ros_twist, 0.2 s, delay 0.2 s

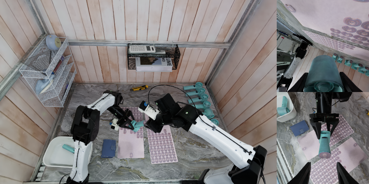R 259 -27 245, 31 50 -81, 86 -51 2, 52. L 311 51 109, -42 -73 -54, 89 -20 -42, 54. Camera -93 48 896, 64 -3 -76, -2 -100 3

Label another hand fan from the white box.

right_twist: {linear: {x: -0.017, y: -0.034, z: -0.015}, angular: {x: 0.09, y: 0.38, z: -0.55}}
right_gripper: {position: 0.052}
left_twist: {linear: {x: 0.002, y: -0.069, z: 0.025}, angular: {x: -0.31, y: -0.61, z: -0.12}}
left_gripper: {position: 0.012}
